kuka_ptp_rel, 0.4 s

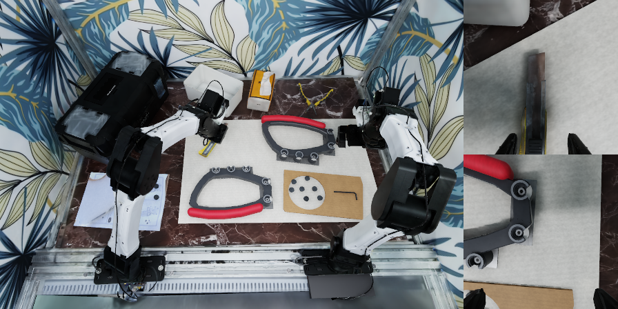R joints -18 92 71 -50 -6 -14, 346 -401 129, 32 -1 -95, -5 -100 -1, 92. L joints -31 125 94 -33 -1 0, 451 44 47, 37 -21 -90, -50 -87 0, 44. Camera -114 6 887, 49 -1 -87, -4 -100 -1

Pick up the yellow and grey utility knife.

L: PTP_REL {A1 -0.04, A2 1.35, A3 -1.82, A4 3.29, A5 -0.04, A6 -0.04}
L: GRIP(44.1)
